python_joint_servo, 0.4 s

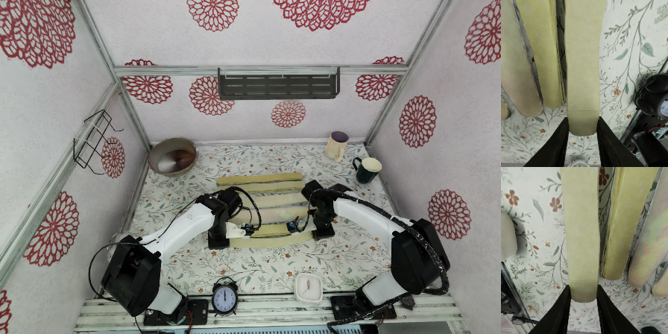R joints 27 91 63 -65 -2 -69, 229 -179 74, -3 0 -100, 99 11 -3, 35. L joints -34 86 60 -65 0 49, 199 165 86, -1 0 -100, -100 -10 1, 35. Camera -119 70 892, 63 -2 -77, -3 -100 0
right.servo_j([0.471, 1.591, 1.091, -1.128, -0.034, -1.199])
right.gripper.move(0.035)
left.servo_j([-0.592, 1.493, 1.041, -1.130, 0.006, 0.857])
left.gripper.move(0.035)

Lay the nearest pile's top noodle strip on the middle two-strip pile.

right.servo_j([0.459, 1.563, 1.124, -1.178, -0.014, -1.194])
right.gripper.move(0.025)
left.servo_j([-0.581, 1.491, 1.048, -1.162, 0.001, 0.879])
left.gripper.move(0.024)
